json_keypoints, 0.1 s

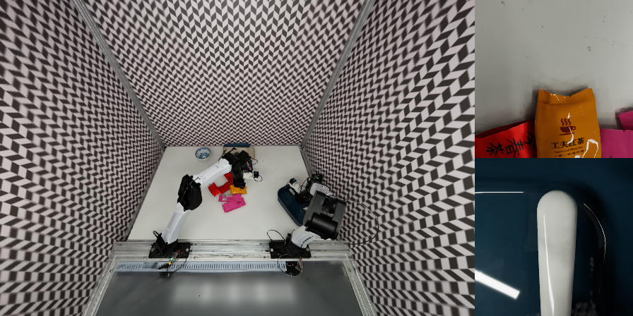R 269 -414 30, 24 8 -97, 49 -87 5, 11. L 347 -72 93, 1 -26 -97, -100 3 -2, 66. Camera -112 -53 899, 63 1 -78, 0 -100 -1
{"right": {"points": [240.3, -423.6, 146.5, 261.5, -399.9, 29.7, 276.7, -427.1, 31.1]}, "left": {"points": [345.9, -41.4, 208.7, 304.5, -71.3, 91.9, 390.3, -73.7, 93.7]}}

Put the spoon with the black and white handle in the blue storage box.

{"right": {"points": [232.2, -420.5, 142.8, 251.0, -397.3, 26.1, 260.7, -414.8, 26.0]}, "left": {"points": [343.3, -42.3, 196.5, 297.3, -67.6, 80.2, 384.0, -71.0, 79.0]}}
